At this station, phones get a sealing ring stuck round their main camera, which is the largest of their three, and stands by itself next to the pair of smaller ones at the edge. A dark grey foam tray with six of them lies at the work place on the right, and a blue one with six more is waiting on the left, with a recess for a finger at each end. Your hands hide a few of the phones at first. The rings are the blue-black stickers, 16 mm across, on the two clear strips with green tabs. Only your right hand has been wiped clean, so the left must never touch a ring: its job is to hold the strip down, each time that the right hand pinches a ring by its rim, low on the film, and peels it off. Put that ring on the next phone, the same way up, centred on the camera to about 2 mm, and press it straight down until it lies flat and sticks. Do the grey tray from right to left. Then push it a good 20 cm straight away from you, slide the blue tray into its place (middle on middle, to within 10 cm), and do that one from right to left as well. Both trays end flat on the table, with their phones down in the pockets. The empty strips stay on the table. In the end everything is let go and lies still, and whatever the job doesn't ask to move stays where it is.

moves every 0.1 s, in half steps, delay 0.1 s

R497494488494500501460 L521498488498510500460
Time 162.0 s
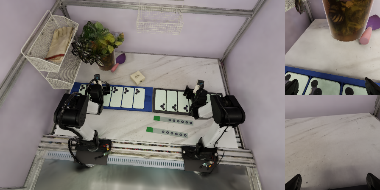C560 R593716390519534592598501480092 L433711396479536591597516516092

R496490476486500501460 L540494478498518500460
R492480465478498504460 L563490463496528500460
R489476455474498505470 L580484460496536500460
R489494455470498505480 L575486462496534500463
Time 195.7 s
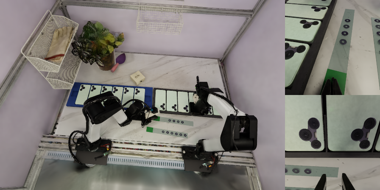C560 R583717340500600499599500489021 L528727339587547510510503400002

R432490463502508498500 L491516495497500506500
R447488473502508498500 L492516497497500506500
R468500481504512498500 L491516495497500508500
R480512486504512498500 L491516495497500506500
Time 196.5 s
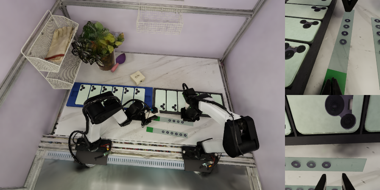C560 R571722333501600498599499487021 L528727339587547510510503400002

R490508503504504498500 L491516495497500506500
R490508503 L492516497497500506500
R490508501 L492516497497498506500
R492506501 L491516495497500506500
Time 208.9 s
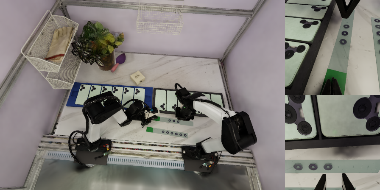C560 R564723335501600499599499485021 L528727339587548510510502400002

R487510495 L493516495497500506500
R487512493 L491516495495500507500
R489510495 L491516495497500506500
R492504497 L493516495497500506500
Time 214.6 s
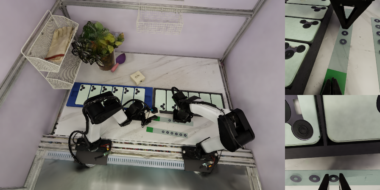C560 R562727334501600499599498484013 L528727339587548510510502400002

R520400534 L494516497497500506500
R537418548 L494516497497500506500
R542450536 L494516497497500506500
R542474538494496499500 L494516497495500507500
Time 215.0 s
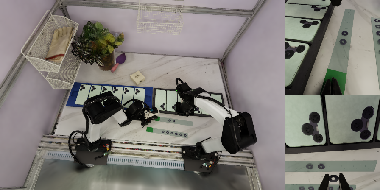C560 R565714342500600503598500482013 L528727339587548510510502400002

R536486541494494499500 L494516497495500507500
R535488549 L494516497497500506500
R524486542 L494516497497500506500
R520490534 L494516497497498506500
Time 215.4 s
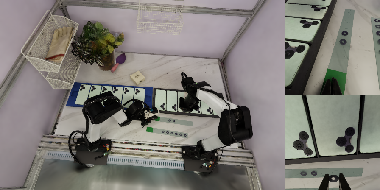C560 R571715348501600499598499483013 L528727339587548510510502400002

R517496530 L494516497497500506500
R515500531 L494516497497500506500
R513500531 L494516497497500506500
R511496531506498501500 L494516497497500506500
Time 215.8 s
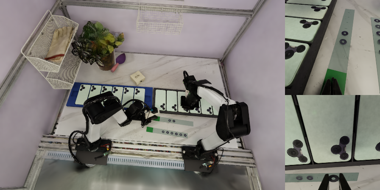C560 R573717350502600497599498484013 L528727339587548510510502400002

R509494533506500503500 L494516497497500506500
R509494533506500503500 L494516497495500507500
R509494533506500503500 L494516497495500507500
R507494529506500501500 L494516497497500506500
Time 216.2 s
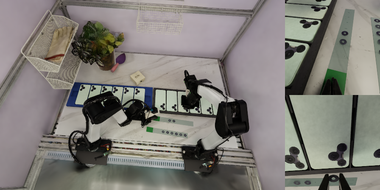C560 R574718352502600497599498484013 L528727339587548510510502400002

R503490526506498501500 L494516497497500506500
R502486522506500501500 L494516497497498506500
R502486520 L494516497497500506500
R502486518 L494516497497500506500
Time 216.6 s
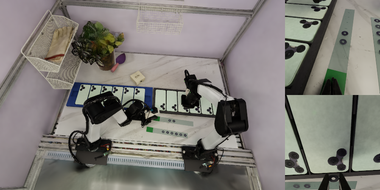C560 R575719353502600498599498485013 L528727339587548510510502400002

R502486518 L494516497497500506500
R503488514 L494516497497500506500
R503492508 L493516495495500507500
L493516495497500506500
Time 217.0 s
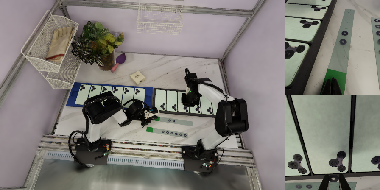C560 R575717356501600500599499484013 L528727339587548510510502400002

L494516497497500506500
L494516497497500506500
L494516497497500506500
R500508498 L494516497497500506500
R502514498 L494516497495500507500
R502522498 L494516497495500507500
R502528496 L494516497497500506500
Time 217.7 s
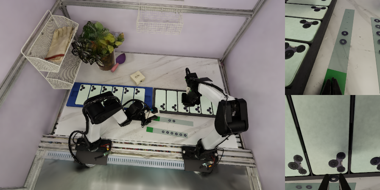C560 R575717356501600500599499484013 L528727339587548510510502400002

R499534494 L494516497497500506500
R501536492 L494516497497498506500
R499532494 L494516497497500506500
R499528494 L494516497497500506500
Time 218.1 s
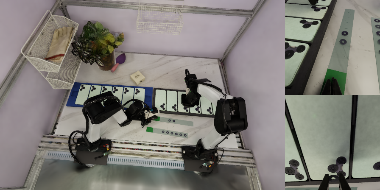C560 R575721356501600500599499484013 L528727339587548510510502400002

R499528494 L494516497497500506500
R499526492 L494516497497500506500
R499526492 L494516497497500506500
R499524492 L494516497495500507500
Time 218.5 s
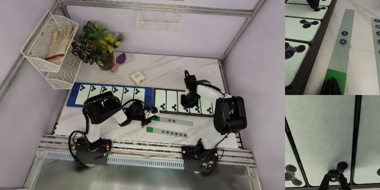C560 R575723356501600500599499484013 L528727339587548510510502400002

R499522494 L494516497495500507500
R499518494 L494516497497500506500
R500514496 L494516497497498506500
R500514496 L494516497497498506500
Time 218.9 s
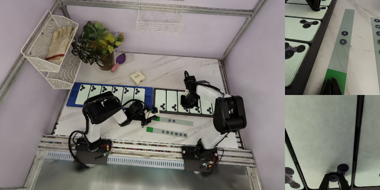C560 R575724356501600500599499484013 L528727339587548510510502400002

R500512496 L494516497497500506500
R500512496 L494516497497500506500
R500510496 L493516495497500506500
R500508496 L494516497497500506500
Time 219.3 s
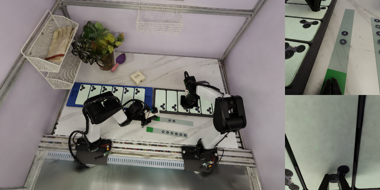C560 R575725356501600500599499484013 L528727339587548510510502400002

R500506496 L494516497497500506500
R500506496498500502527 L494516497497500506500
R500506496498500502527 L494516497497500506500
R498506496498498502516 L494516497497500506500
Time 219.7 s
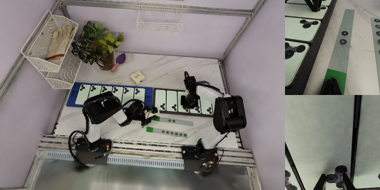C560 R577725355503600499598497483039 L528727339587548510510502400002

R488508499 L494516497495500507500
R488508499 L494516497495500507500
R488506499 L494516497497500506500
R488496501 L494516497497500506500
R488486501 L494516497497498506500
R488472501 L494516497497500506500
R488456503 L494516497497500506500
R470442485 L494516497497500506500
R454434464 L494516497497500506500
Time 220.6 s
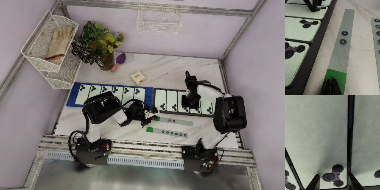C560 R576723356502600500599498484039 L528727339587548510510502400002

R455442456 L494516497497500506500
R452456445 L494516497497500506500
R451474433496506500500 L494516497495500507500
R453484430494506501500 L494516497495500507500
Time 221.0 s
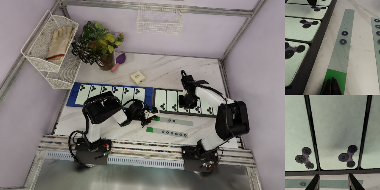C560 R568717350501600502599499487039 L528727339587548510510502400002

R451490431496508500481 L494516497497500506500
R455492438498510500481 L494516497497500506500
R456496440500508500490 L494516497497498506500
R468492461502510500500 L494516497497500506500
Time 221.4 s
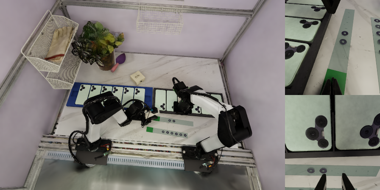C560 R559719340502600499599498489020 L528727339587548510510502400002

R482500478502510502500 L494516497497500506500
R489508489502510502500 L494516497497500506500
R491514489502506502500 L494516497495500507500
R489514491 L494516497497500506500
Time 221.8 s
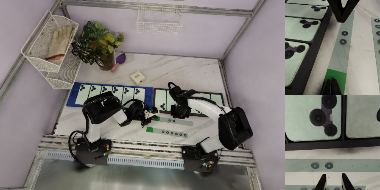C560 R557721336502600499599498486020 L528727339587548510510502400002

R491512493 L494516497497500506500
R492510497 L494516497497500506500
R491510495 L494516497497500506500
R491512493 L494516497497500506500
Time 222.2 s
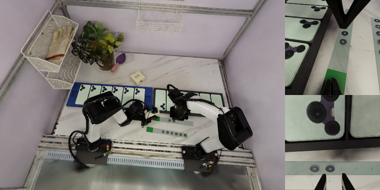C560 R556724336501600500599499485020 L528727339587548510510502400002

R493510493 L494516497495500507500
R495506494 L494516497495500507500
R496500496 L494516497497500506500
R496496496 L494516497497500506500
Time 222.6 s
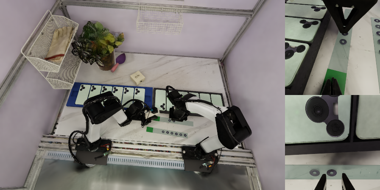C560 R556726335501600500599499485020 L528727339587548510510502400002

R497496494 L494516497497498506500
R499494494 L494516497497500506500
R499494494 L494516497497500506500
R499494494 L494516497497500506500
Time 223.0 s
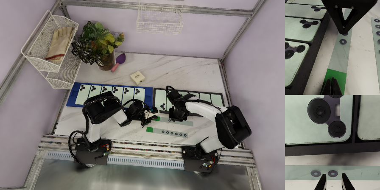C560 R555726335501600500599499485020 L528727339587548510510502400002

R500496496 L494516497497500506500
R500496498 L494516497497500506500
R500496498 L494516497497500506500
R500496498 L494516497497500506500
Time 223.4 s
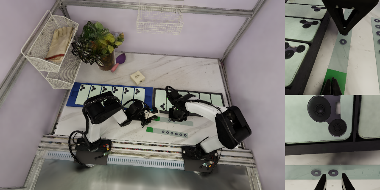C560 R555726335501600500599499484020 L528727339587548510510502400002

R500496500 L494516497495500507500
R500496502 L493516495495500507500
R498496504 L494516497497500506500
R498496504 L494516497497500506500
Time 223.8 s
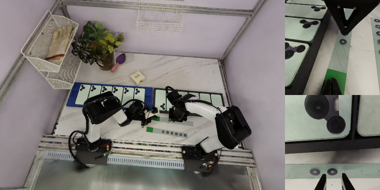C560 R555726335501600499599499484020 L528727339587548510510502400002

R498496504 L494516497497500506500
R498496504 L494516497497500506500
R498496504 L494516497497500506500
R498496504 L494516497497500506500
R498496504 L494516497497500506500
L494516497495500507500
L494516497495500507500
L494516497497500506500
